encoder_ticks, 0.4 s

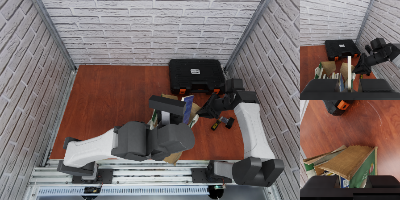R joints -5 76 77 -71 -29 35, 244 -221 232, 34 45 -83, -47 -68 -56, 11. L joints -90 103 138 -72 -54 -47, 122 -80 425, 82 -46 -36, -39 -89 24, 6. Camera -118 25 928, 54 -1 -84, -1 -100 1
1993,2908,2922,1235,1718,2448,11,1029,3216,3613,1225,1430,1513,6

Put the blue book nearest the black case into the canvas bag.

1993,2914,2923,1233,1724,2461,0,1123,3289,3605,1165,1669,1497,0
